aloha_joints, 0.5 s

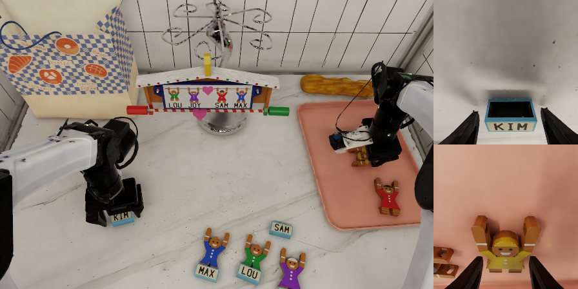R joints -10 131 105 -62 10 -98, 434 -406 26, 0 -17 -98, 100 -3 0, 53. L joints -16 107 67 -60 4 -30, 269 213 22, -18 -3 -98, 25 -97 -2, 69. Camera 4 5 714, 56 -1 -83, -1 -100 1
[-0.281, 1.870, 1.173, -1.043, 0.077, -0.529, 0.74, -0.172, 2.280, 1.831, -1.085, 0.171, -1.711, 0.57]

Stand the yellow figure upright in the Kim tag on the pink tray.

[-0.282, 1.874, 1.154, -1.011, 0.080, -0.526, 0.74, -0.174, 2.281, 1.809, -1.059, 0.162, -1.713, 0.58]
